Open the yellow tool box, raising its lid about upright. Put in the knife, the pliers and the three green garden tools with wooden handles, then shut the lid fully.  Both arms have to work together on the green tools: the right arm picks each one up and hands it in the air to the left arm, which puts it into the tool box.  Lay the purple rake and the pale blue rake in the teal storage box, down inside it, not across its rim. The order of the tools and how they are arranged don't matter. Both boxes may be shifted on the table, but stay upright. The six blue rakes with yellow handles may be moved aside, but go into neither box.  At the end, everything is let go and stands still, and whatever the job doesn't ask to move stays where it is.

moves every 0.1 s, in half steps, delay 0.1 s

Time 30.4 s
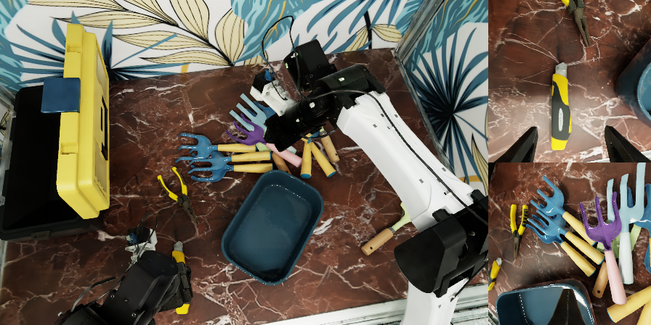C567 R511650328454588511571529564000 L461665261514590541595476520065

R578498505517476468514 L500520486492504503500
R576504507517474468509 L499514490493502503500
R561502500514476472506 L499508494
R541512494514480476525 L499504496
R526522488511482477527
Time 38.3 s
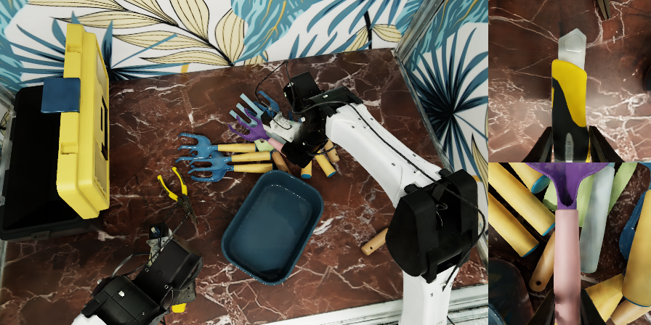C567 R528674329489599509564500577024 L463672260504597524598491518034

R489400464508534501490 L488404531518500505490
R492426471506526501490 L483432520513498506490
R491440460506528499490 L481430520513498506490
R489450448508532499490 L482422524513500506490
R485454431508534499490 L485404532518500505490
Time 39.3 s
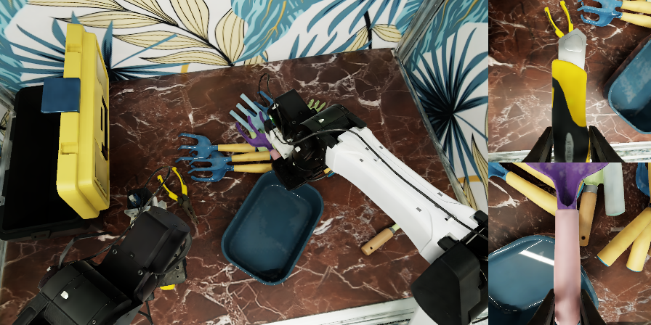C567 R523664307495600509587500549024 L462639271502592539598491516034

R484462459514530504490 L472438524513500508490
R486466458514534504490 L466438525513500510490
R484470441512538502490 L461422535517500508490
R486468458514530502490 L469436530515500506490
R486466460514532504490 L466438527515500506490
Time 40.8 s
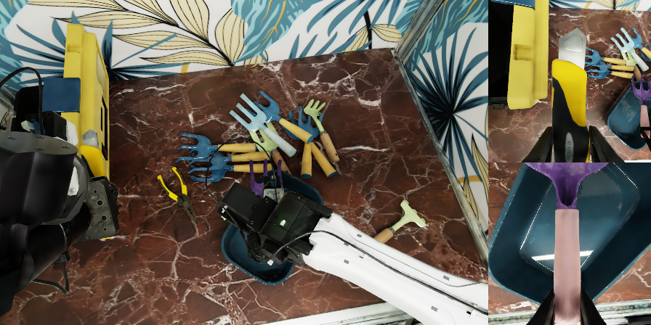C567 R511662273501600510600498502024 L445604285495582557599495516034

R498506457506528501490 L435464533508506503490
R505520478504522501490 L433476531506508503490
R505532491504518503490 L427488528503508505490
R498518500505512505490 L454490524504510503490
R492520503505506507490 L458494528504512501490
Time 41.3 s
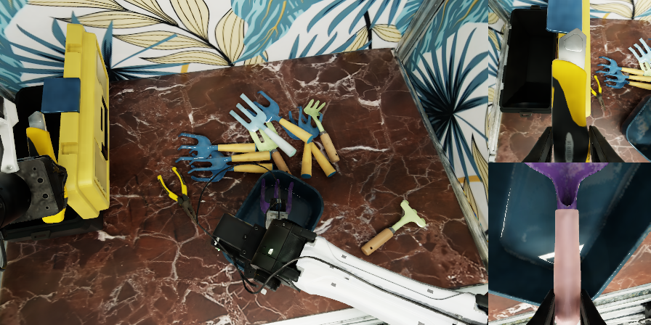C567 R512669265506600506599495488024 L428601289490582556598499520034

R489528508505504507490 L451498533504510501490
R493540507505502505490 L434502537504508503490
R497542510 L435518543499506504490
R494540511506500503490 L447530549499508504490
R492534515505500505490 L454538552499508504490
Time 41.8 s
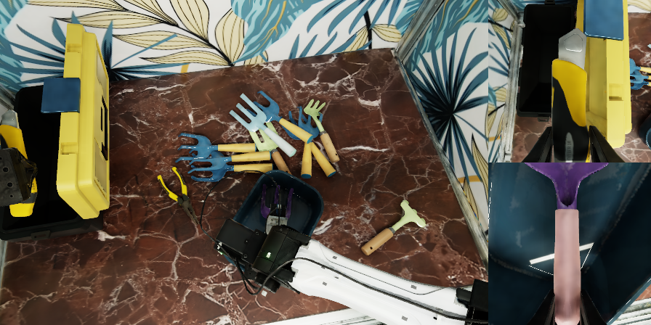C567 R511677264505600506599496486024 L415605293488586550598502520034

R492526513505500505490 L456546554499506504490
R494518513506500503490 L456554556497504506490
R494512513508500503490 L453560558497504506490
R496506512506498503490 L465542550
R501504508 L465544546501502504490
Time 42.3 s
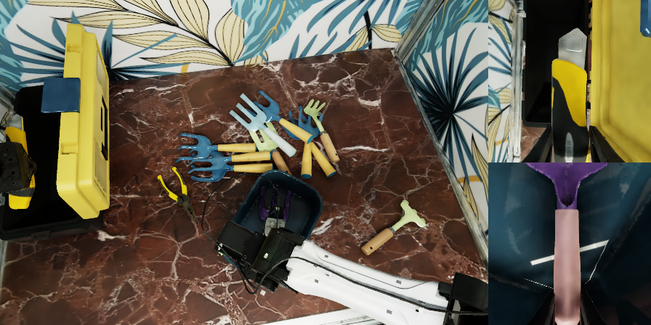C567 R510682265503600506599498486024 L406618299487590541598506519034

R501502506 L467546546499502506490
R503502505 L463560549497500506490
R503502505 L468552542
R503502505 L466556538497500508490
R504500503 L467556536497500510490
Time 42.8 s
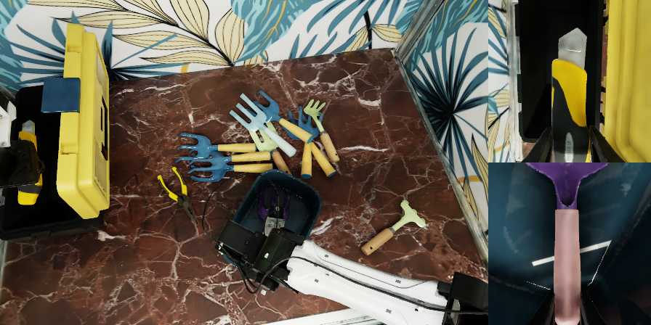C567 R510682265502600507599499485024 L401630304486593533598508518034

R504500503 L462568539495500509490
R504500503 L467558534497498508490
L466562529497498510490
L466564527497498510490
L462574529494498511490
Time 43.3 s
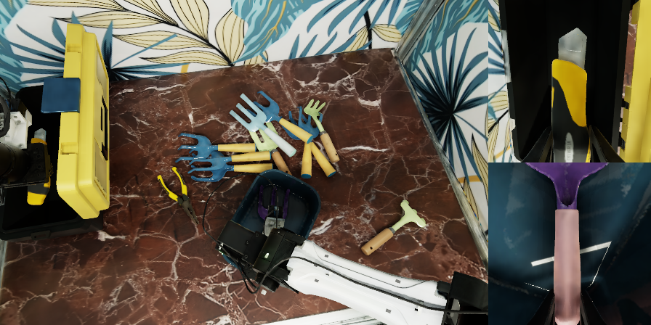C567 R510682265503600507599498487024 L397642307484595526598512517034

L466560525495498509490
L469566516495498509490
L471566508495498509490
L467580501492496511490
L471562506495496509490
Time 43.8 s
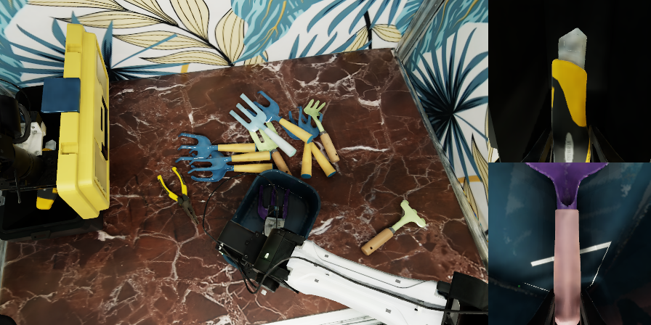C567 R510682265503600507599498487024 L393657307480597517597517517034

L471566504495496509490
L471564504495498509490
L472568498495498509490
L474562498495498507490
L478554501497498508490
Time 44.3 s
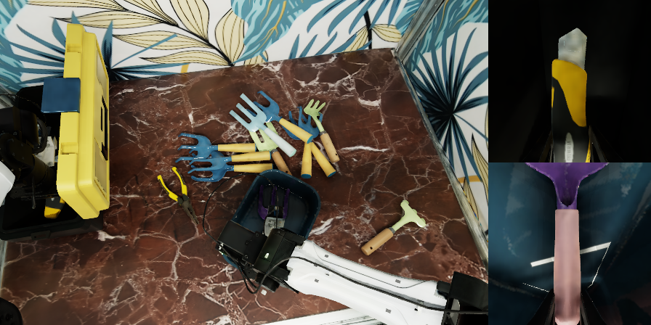C567 R510682266503600508599498487024 L391670305478597508596521516034

L481542507501498508490
L483538508501498506490
L485534504501498506490
L485532504
L486528502
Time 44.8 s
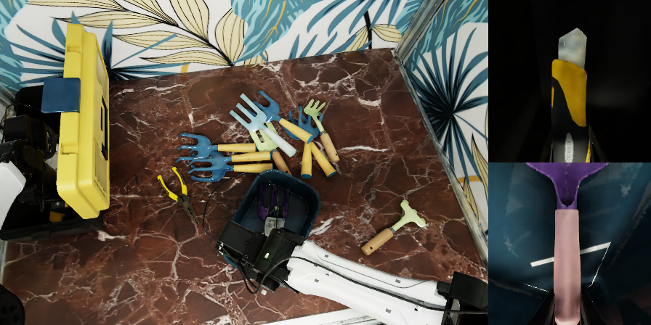C567 R510682266503600508599498487024 L390677305476597507596523516034

L488522502
L488522502
L488524502
L488526502
L488522502
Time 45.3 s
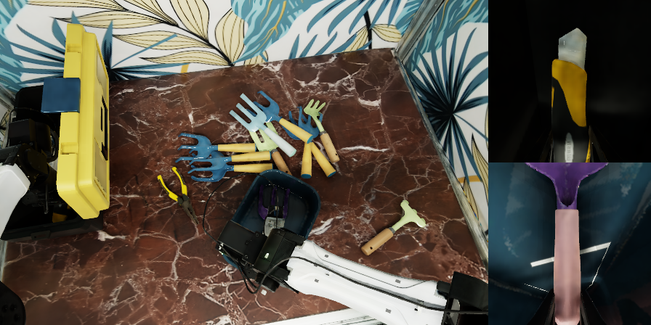C567 R510682266503600508599498487024 L389679306475597507596523516034

L488516500
L488510502
L488510500
L488510500
L488510500
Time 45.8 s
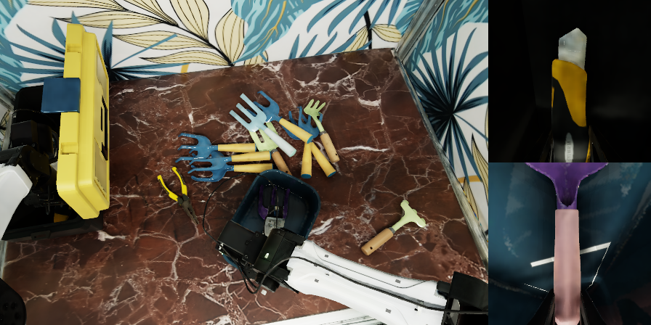C567 R510682266503600508599498487024 L389680306475597507596523516034

L490508499
L494506499
hold
hold
hold
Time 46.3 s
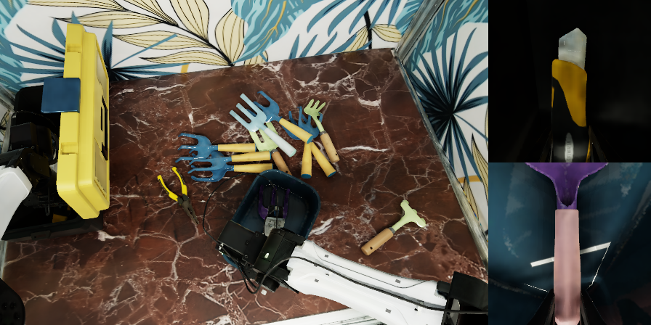C567 R510682266503600508599498487024 L388681306474596508595524517034

hold
hold
R500498500502500500516 L502500500498500500516
R500498500502500500516 L502500500498500500516
R500498500500500500515 L502498500498500500515
hold
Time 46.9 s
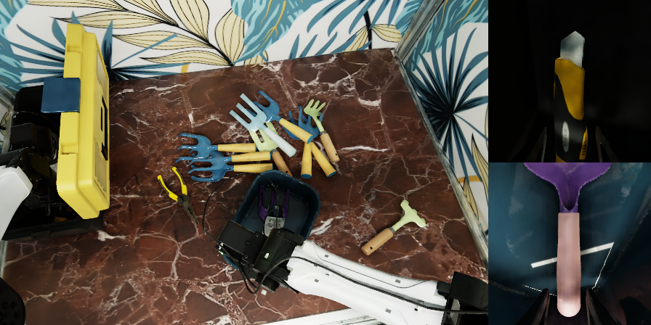C567 R510682266503600509599498487038 L388682306474596508595525517048

R500484498500496500500 L502480500
R499468496502492500500 L502464502
R500428498504482501500 L503424505504500499500
R500388502508474503500 L508392503
R500374514510466503500 L514360500510502497500
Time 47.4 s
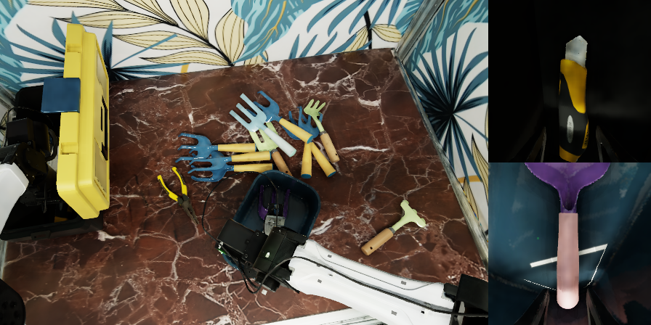C567 R510678267502600510599499489039 L387677306474596507595525517049

R507380523510460499500 L521340495515502496500
R516428541507460493500 L526344488519502495500
R520468555505462491500 L528358486521502493500
R523490568505466491500 L530378486520504491500
R509498548503472492500 L528416488513504492500
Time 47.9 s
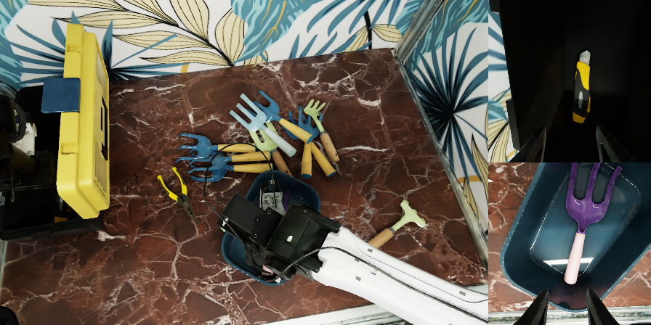C567 R510660275496599517600503507039 L388653307473595516595524519049

R500504555503470494500 L527416492517504492500
R495508566505468497500 L528408490521504491500
R494510582506468499500 L527386494530504490500
R491508565504474503500 L525396495527504492500
R485506566505470505500 L529394496529504492500
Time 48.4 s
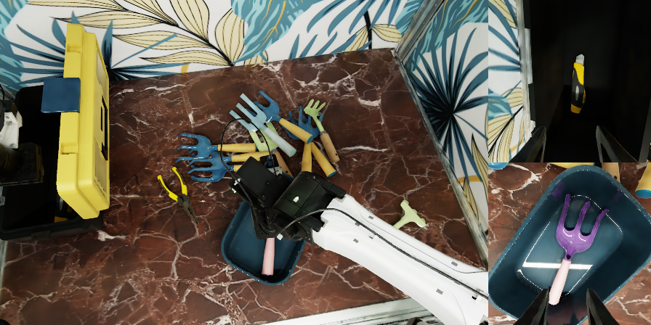C567 R513661288498598519598498520039 L390640307476594523596520519049

R482504572505468505500 L533398495527506492500
R480506586505466507500 L537392497530506490500
R481506564503472507500 L531410496525504491500
R483508564503472507505 L543410496527504492500
R480508568503468507505 L557412498528504490500
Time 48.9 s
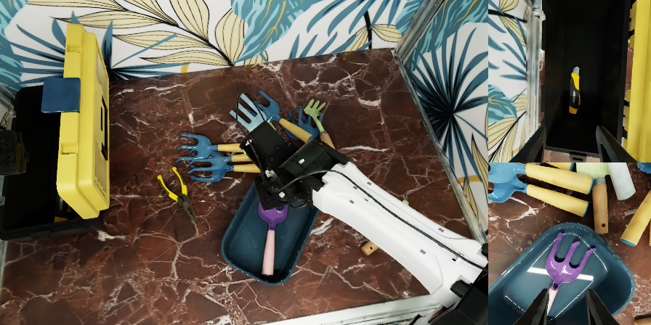C567 R515662303496598522595497532041 L392625307478591536597516520049

R476508585505466507500 L568404504532504488500
R479508564505472507500 L558416502530504490500
R483510564505472507500 L561416500530502490500
R482508568503470507500 L566416501530500488500
R476508585505466507500 L578408507534502489500
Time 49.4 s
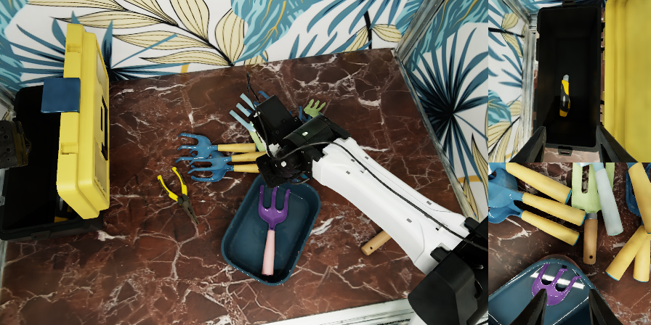C567 R515662315492597524590496543043 L400616309481587546597511520049

R481510564503474507500 L564420503530502490500
R488514559501472504500 L564428501528500488500
R485512565501470506500 L570430502526498488500
R480510582503466507500 L584430506528498488500
R482514554501472506500 L566438503524498489500
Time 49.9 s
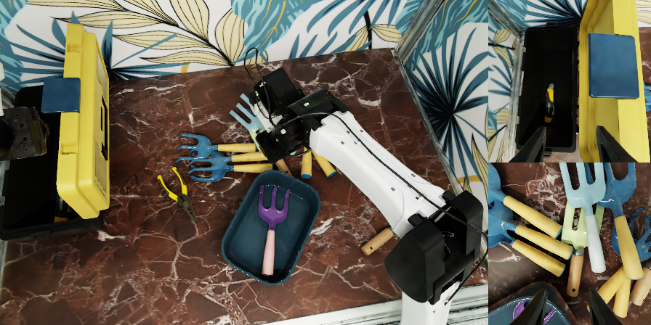C567 R514663331488595528584495554043 L413607311486582555598505518049

R489518549499472504500 L562454503520496491500
R489518549497472504500 L566460503518492490500
R482514570501468506500 L582464506518492490500
R483518546497474506500 L568468506516494490500
R488522525493478503500 L562482507512492490500
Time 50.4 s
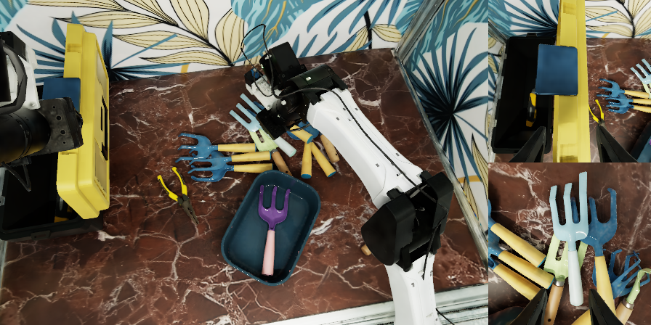C567 R514663346483594531577493564043 L429603312490579561599500517049

R490520511492480503500 L561492511507490491500
R486516516495482505500 L575496513507490491500
R485518506493484505500 L582518506502490488500
R486522496493488505500 L570538494494486487500
R487520490491490505500 L552546489492482489500
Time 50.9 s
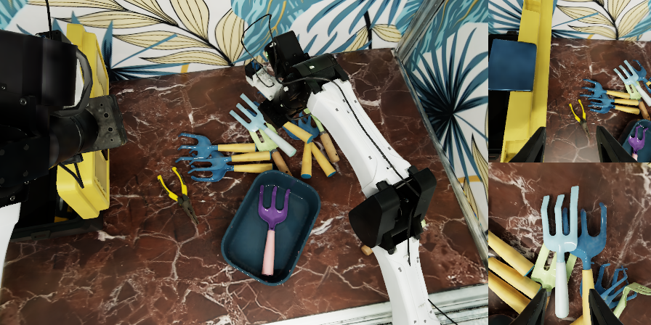C567 R515663352482594530573492568043 L443605313491579561598496519049

R485518492493492505500 L548556489490482488500
R485516494493492505500 L546566486486482488500
R484516496495492505500 L546570486486482488500
R486514496495494505500 L533542493493486489500
R490512497497496504500 L529550496493484489500
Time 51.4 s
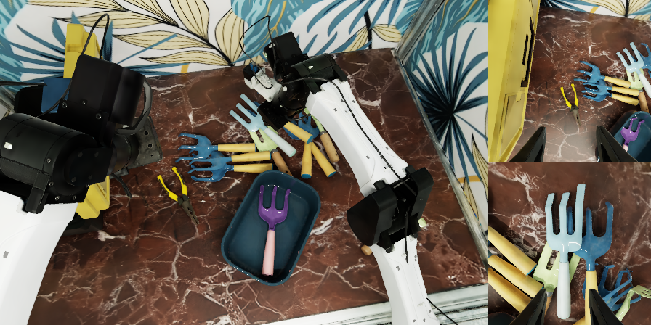C567 R514664351480594528571494570043 L452618309490586550596495527049

R494510497 L529558498494484487500
R498508500 L533574495490484486500
R500504502 L531578496492484485500
R499496506 L526574502494484483500
R499496504 L524576503495484481500
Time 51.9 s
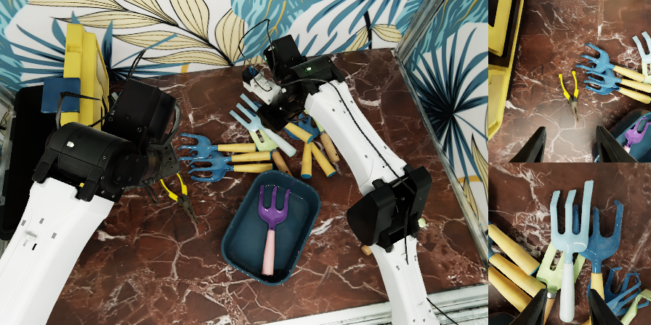C567 R513666350479594525570496572043 L455634307488591539593497536049

R500494502 L522544505501488482500
R500496502 L521546507501488482506
R502494500 L519556507499486482506
R502494500 L520576503495484481500
R502496500 L516558502496488483500
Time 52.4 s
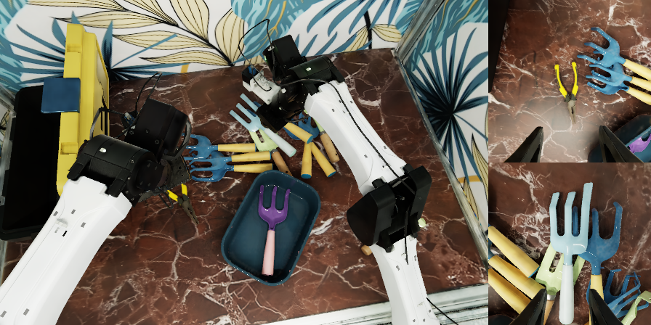C567 R513667350479594526570496572043 L457647306490594533590494543054

R502494500 L515554506496488483500
R502494500 L513548508498488486500
R502494500 L511552506496488485500
R500494500 L512552504496490487500
R500494500 L510544503496490487500
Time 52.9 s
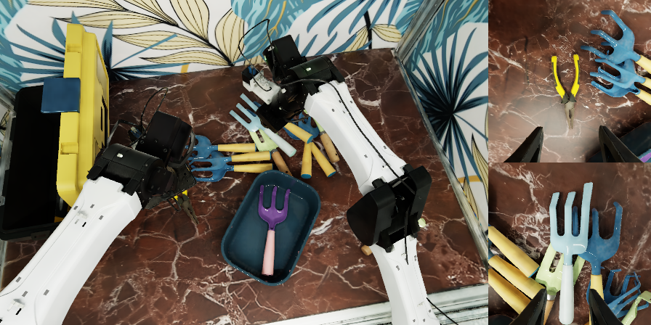C567 R513667350479594526570496572043 L458658306493596528587492549054

R502494500 L510532503497492490500
R502494500 L510526503497492490500
R500496500 L508524501497494492500
R500496500 L506524499497494492500
R502496500 L507526497495494491500
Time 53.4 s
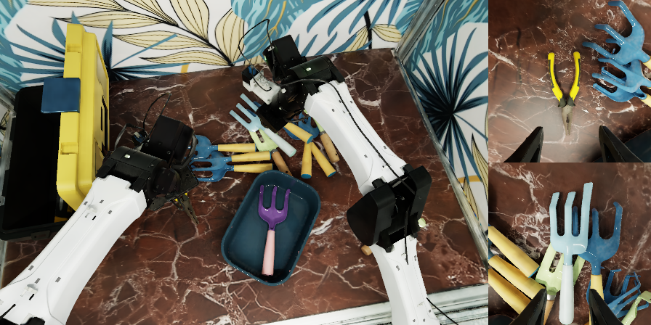C567 R513667350479594526570496572043 L459664306495596527585491551054

R502496500 L507526497495494491500
R502496500 L507522497497494493500
R500496500 L505516497497496493500
R500496500 L505510497499496494500
R500496500 L505508497499496494500
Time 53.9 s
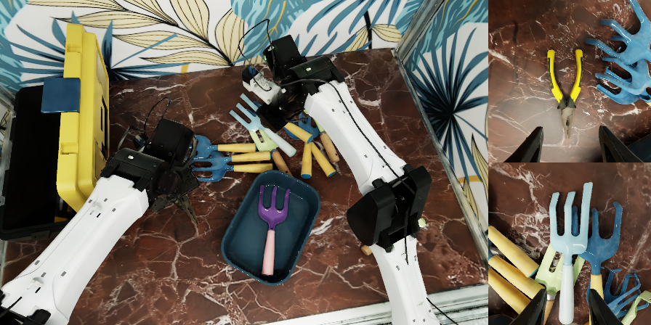C567 R513667350479594526570496572043 L459666306495597525584490553054

R500496500 L505508497499498494500
R500496500 L505508495499498496500
L505504497
R500496500
R500496500
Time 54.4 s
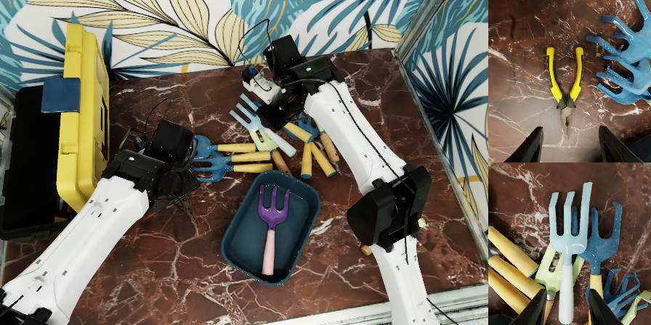C567 R513667350479594526570496571043 L459668306497597525584489554054

hold
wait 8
R500496500
hold
hold
hold
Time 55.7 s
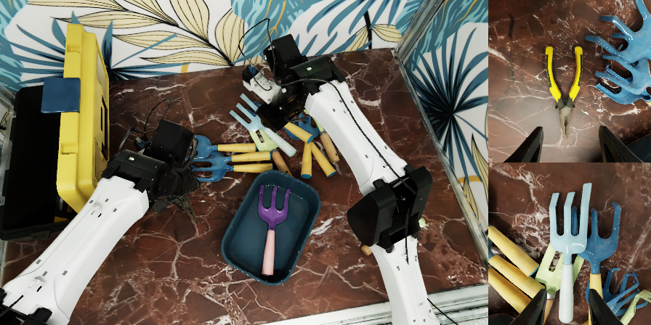C567 R513665350479594527570496571043 L459668306497597525583489554054

R500506500
R500506500
R500506500
R500520500496502497500 L498512500496498501500
R502532500492504497500 L498526502492498501500
R504556501488506496500 L498552502487496504500
R504576501487508494500 L498570502483496506500
R503598496481508491500 L498572502481496505500
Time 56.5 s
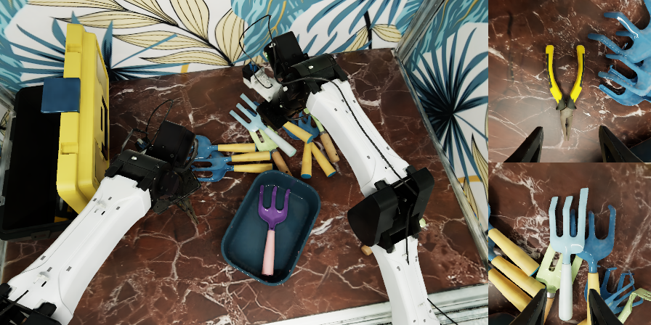C567 R513664351478594528571496571043 L459671306496598522583491555054

R503606496481506491500 L497558504485496504500
R503600496483504492500 L499540510492496503500
R503582496485504494500 L500530512494496501500
R503570496489502494500 L500526512
R502572498489502494500 L499526510496498501500
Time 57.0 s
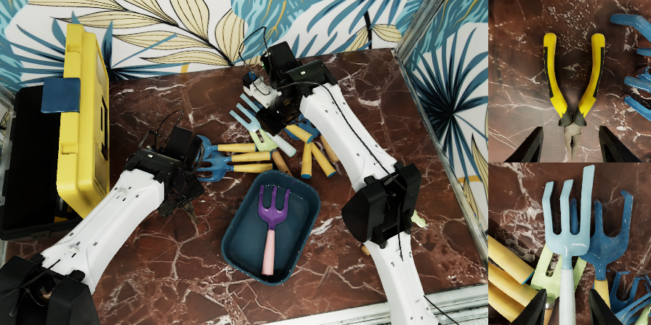C567 R514673351482596523572498569043 L459681305493599513583498556054

R503566496489502494500 L499522508
R501570496489502494500 L499524508496498501500
R501572496489502494500 L499526510496498501500
R500568498489502494500 L499526510494498501500
R502562498490502497500 L499520510
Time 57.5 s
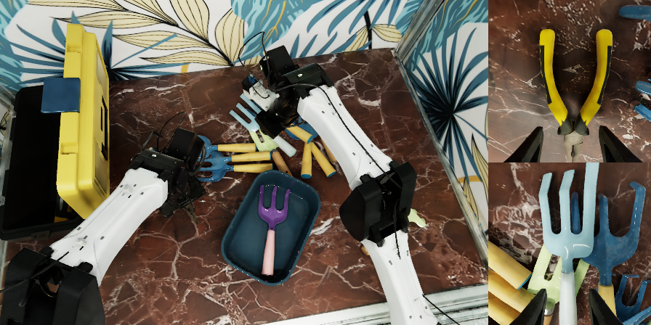C567 R514677350483596521572498569043 L459685305492599511583501556054

R502558498490502497500 L499512510
R503552494490500497500 L499508506
R501550494490500497500 L497508506
R501550494490500497500 L497508506
R501550494490500497500 L497508506
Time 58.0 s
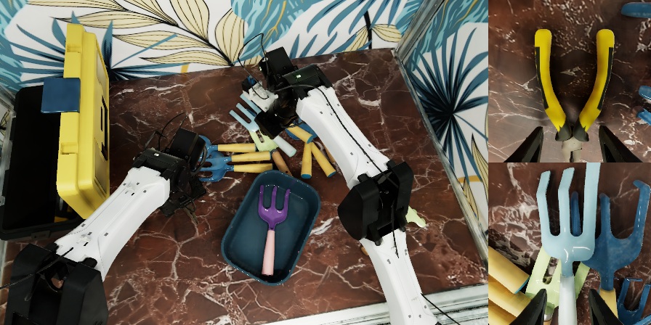C567 R514678351483596520572499569043 L459685305492599510583501556054

R501544494492500497500 L497508504
R501526496 L500506500
R500506500 L500504498
hold
hold
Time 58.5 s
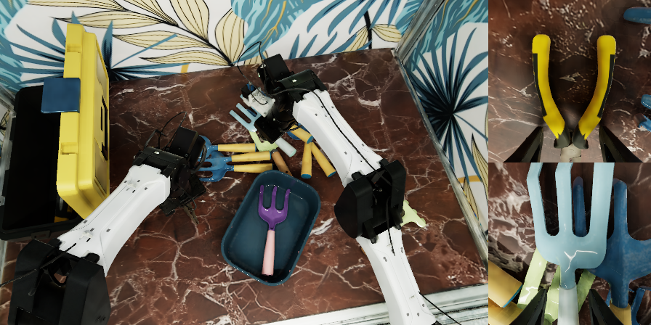C567 R514684350484597517572500569043 L459686306492599510583501556054

hold
hold
hold
hold
hold
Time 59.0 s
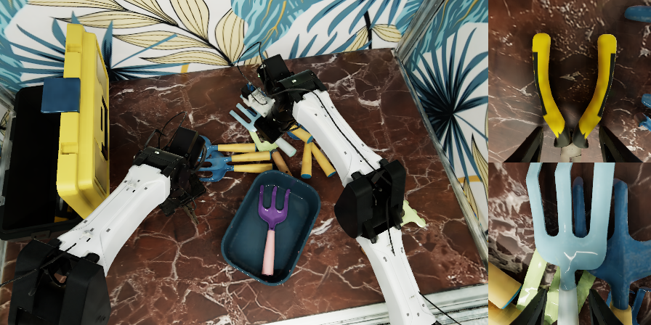C567 R514684350484597517572500569043 L459686306492599509583501556054

hold
hold
R498498500500500500460 L500500500500500500460
R498498500500500500460 L500500500500500500460
R500498500500500500478 L500500500500500500464
R500498500500500500482 L500500500500500500465
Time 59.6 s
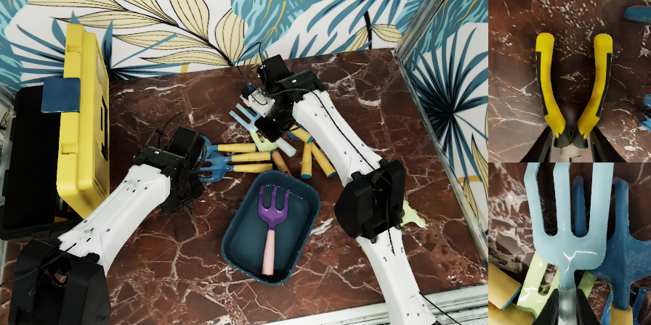C567 R514684350484597517572500569018 L459686306492599509583501556036

R500488500502500500482 L500492500502500500465
R500480500502500502482 L500482500504500499490
R500456500506504503490 L500456500510500497490
R500432502510506503490 L500432502515500496490
R500404502512516504490 L498390502522504499490
R502378502516528504490 L497354504530510500490
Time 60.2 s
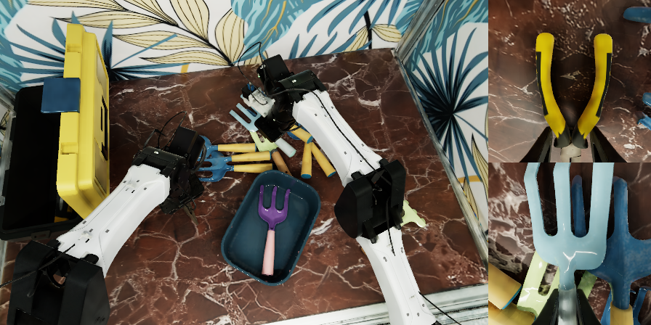C567 R514684350485597517574500567018 L459685306492599510583501556036

R500368502518534505490 L495344505532512503490
R499378494516536502490 L491350509531514506490
R498392486514536500490 L491364509531516508490
R500414484510528499490 L493398505525514510490
R504426472510530499490 L493396503523514509490
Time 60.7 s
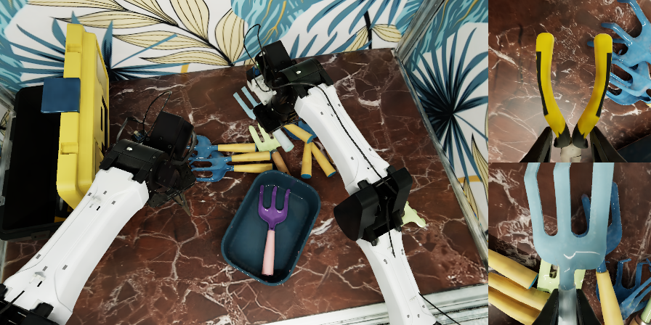C567 R513670349488596524586499551018 L458662307493597524585493553036

R503430466514532500490 L493386505525514510490
R502430460516536500490 L493370509531516510490
R490426484523528505490 L493382507529514508490
R486436488527530506490 L491380505529514508490
R491452479524532503490 L491378505529514510490
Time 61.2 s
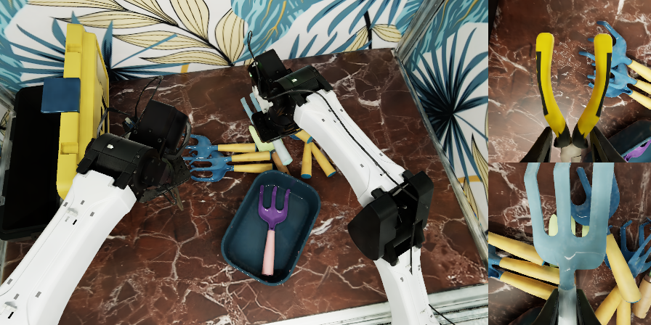C567 R513666340494597525593497536018 L457649307492595531588492547036

R495458465520536501490 L489370505531516510490
R491450479522530503490 L492386503529514508490
R491446480523532505490 L486382498529512508490
R495448475524534503490 L484378498531512510490
R499452464522538503490 L482368499533514511490
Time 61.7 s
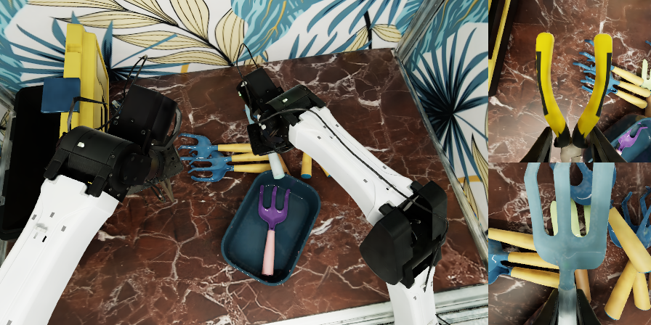C567 R512666331500596528598494518018 L456635308491591540591491541036

R498452473520530503490 L484384500529512508490
R498452473520532503490 L476382497531512506490
R502454472520534501490 L466382495531512508490
R504458458520538501490 L460372494533512509490
R503458468518530501490 L464384497531508506490
